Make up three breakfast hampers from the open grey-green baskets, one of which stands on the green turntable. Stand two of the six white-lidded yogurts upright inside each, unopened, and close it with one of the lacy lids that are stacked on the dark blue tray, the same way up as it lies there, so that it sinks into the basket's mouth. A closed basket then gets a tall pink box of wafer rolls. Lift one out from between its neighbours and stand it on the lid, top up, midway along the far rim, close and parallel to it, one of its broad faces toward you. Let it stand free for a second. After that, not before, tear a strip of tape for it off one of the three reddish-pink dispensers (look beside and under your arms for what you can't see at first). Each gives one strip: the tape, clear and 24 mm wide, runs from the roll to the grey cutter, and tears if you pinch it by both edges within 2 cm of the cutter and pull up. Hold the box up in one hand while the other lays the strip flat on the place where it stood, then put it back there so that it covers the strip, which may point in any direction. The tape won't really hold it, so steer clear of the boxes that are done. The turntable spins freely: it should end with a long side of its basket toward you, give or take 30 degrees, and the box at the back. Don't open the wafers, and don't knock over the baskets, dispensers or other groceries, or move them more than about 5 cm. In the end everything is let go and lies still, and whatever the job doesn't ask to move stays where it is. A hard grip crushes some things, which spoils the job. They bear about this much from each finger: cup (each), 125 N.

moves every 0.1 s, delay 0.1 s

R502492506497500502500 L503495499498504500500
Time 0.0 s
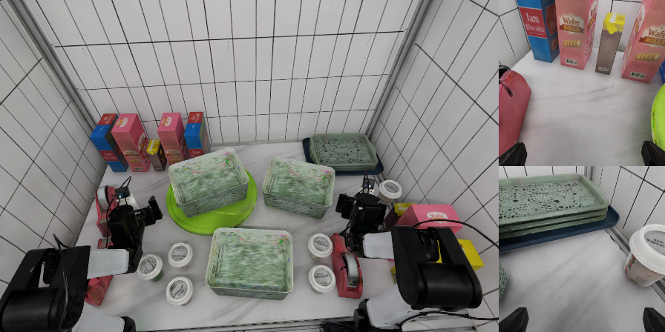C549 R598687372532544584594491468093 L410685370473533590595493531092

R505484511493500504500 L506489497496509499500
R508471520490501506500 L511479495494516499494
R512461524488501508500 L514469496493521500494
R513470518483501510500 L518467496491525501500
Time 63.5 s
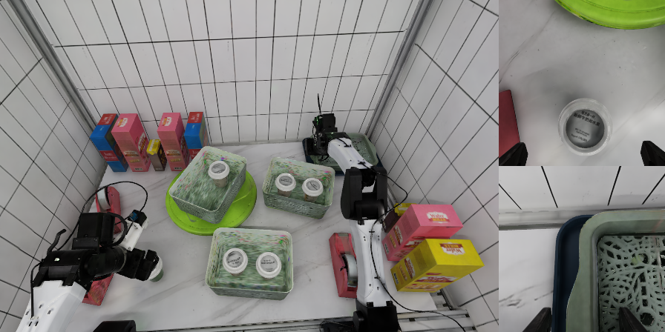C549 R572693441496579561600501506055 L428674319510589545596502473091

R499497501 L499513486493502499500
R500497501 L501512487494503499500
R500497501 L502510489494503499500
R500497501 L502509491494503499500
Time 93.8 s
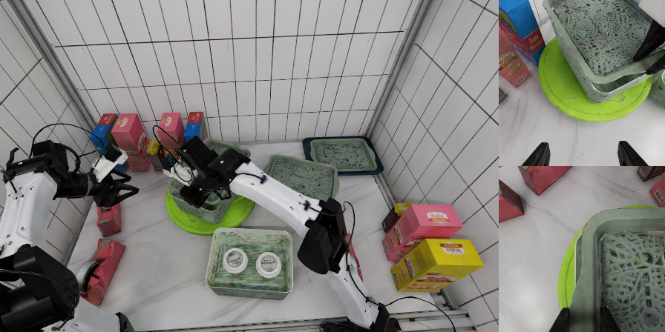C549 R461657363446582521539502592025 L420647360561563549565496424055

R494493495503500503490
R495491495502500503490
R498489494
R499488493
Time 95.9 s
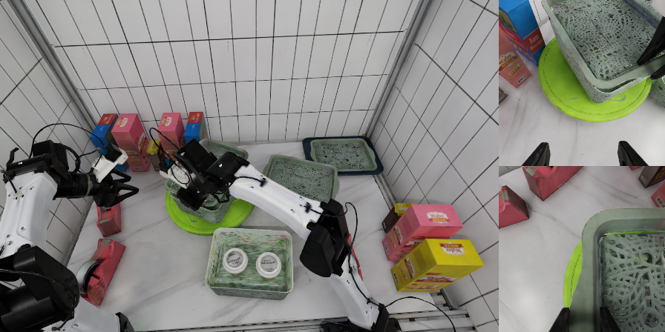C549 R460656361445580522539501592025 L420647360561563549565496424055

R500508500
R499507501
R499506500
R499508500
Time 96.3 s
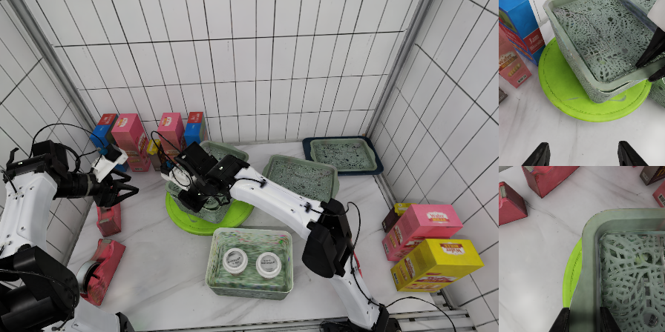C549 R460658361445580522539501592025 L420647360561563549565496424055

R499511500
R499511500
R500513500
R500516499
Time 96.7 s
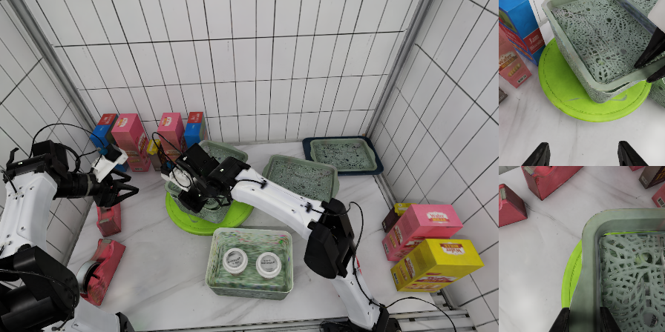C549 R459658361443579523538500592025 L420647360561563549565496424055

R501516499
R502519498
R502521498498501498490
R503521498497501497490
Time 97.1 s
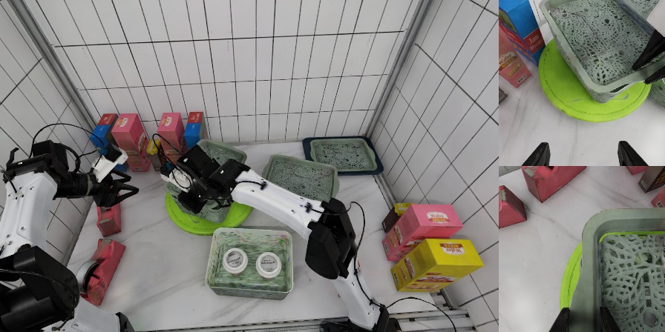C549 R459659361442578524537499593025 L420647360561563549565496424055

R503520498496502497490
R503519498496502497490
R503519498496502497490
R503519498496502497490
R500500500500500500490
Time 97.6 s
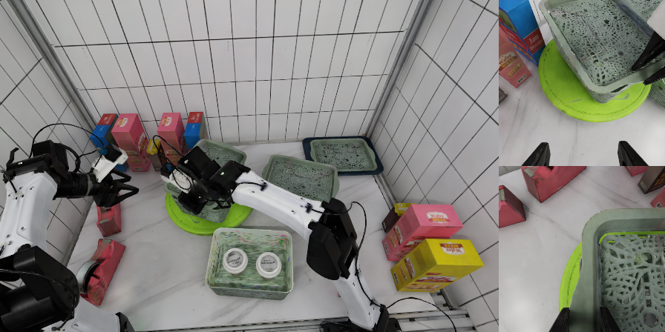C549 R459659361442577525537498593025 L420647360561563549565496424055

R500500500
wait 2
R500496500
R500491500
R502482499
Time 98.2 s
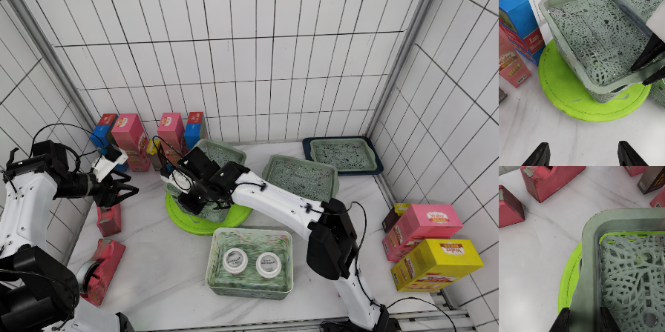C549 R459659361442577525537498593025 L420647360561563549565496424055

R503474500499498500490
R506479499499495499490
R510489497498493498490
R512504495497492495490
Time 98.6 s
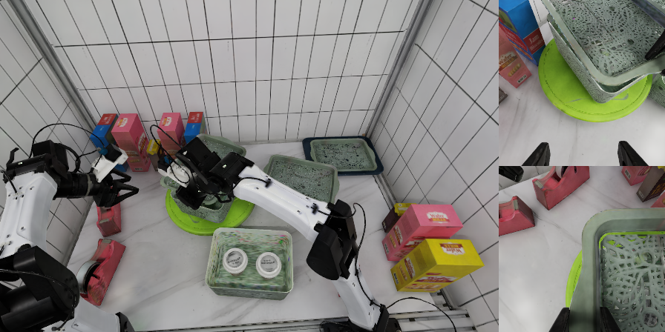C549 R459651360440577523536500593025 L420647360561563549565496424055

R513505498497493495490
R509504501499495497490
R505503503501496499490
R501504504503497500490
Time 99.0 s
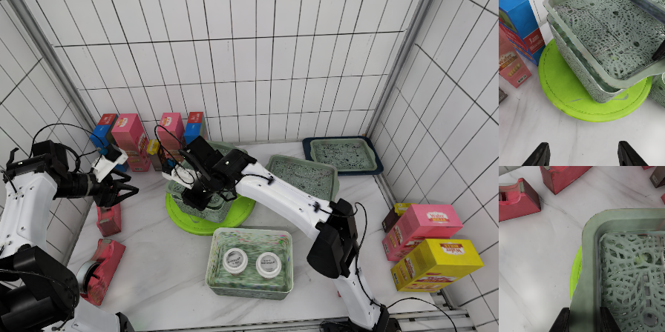C549 R463653358443581516531503595025 L420647360561563549565496424055

R501506505503497500490
R501502506504498501490
R499494507505498503490
R499492507504499503490
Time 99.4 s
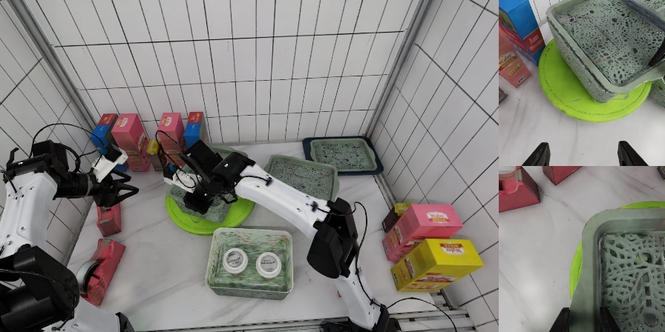C549 R463657357445582514530503595025 L420647360561563549565496424055

R499491506503499503490
R500491506503499503490
R500491506503499503490
R500491505503499503490
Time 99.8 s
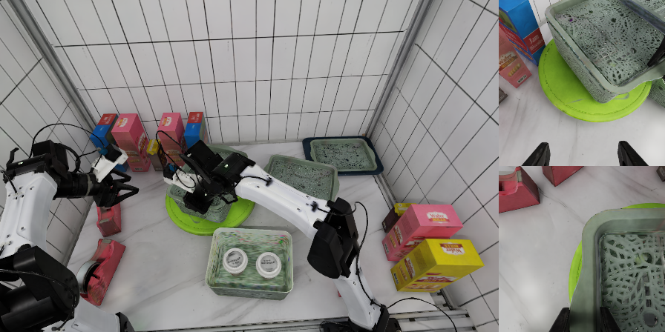C549 R463657358444582515529503596025 L420647360561563549565496424055

R500492504503499502490
R499493502503499501490
R499495501
R499497500
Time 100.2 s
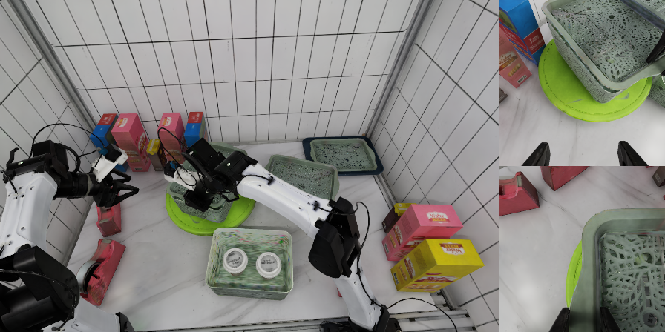C549 R463656359443580515529502596025 L420647360561563549565496424055

R500497500
R500498500
hold
hold
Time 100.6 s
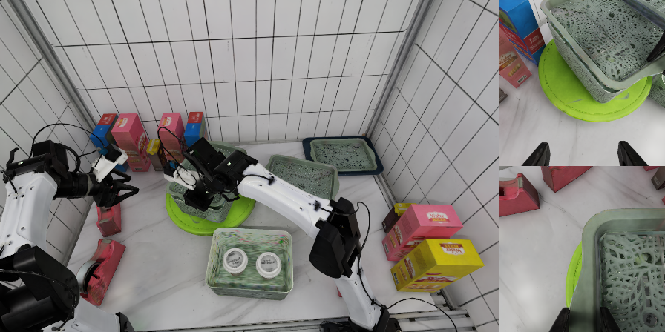C549 R463655359442580516528501596025 L420647360561563549565496424055

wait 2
R500503501
R500504501
R500507501
R500510501
R501511500
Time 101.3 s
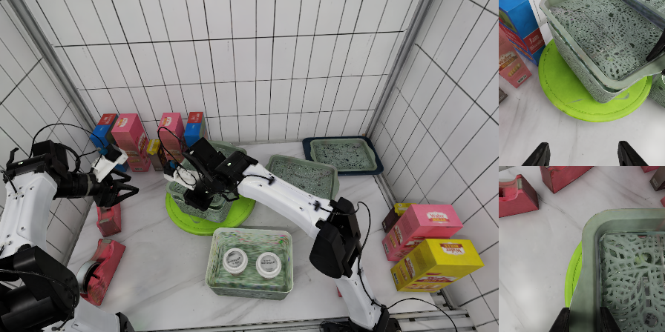C549 R463656359442580516528501596025 L420647360561563549565496424055

R501510500
R500508500
R500506501
R499506501
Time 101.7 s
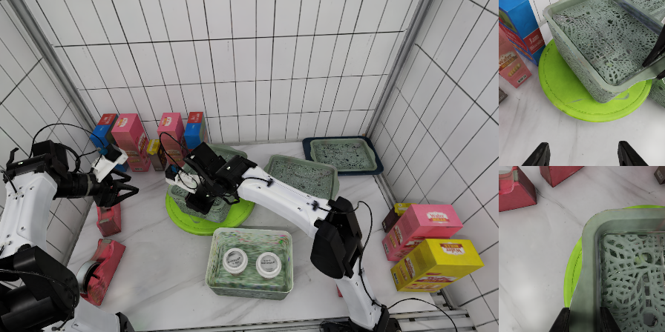C549 R463659359443580516528501596025 L420647360561563549565496424055

R500508501
R500508500
R500509500
R499509500
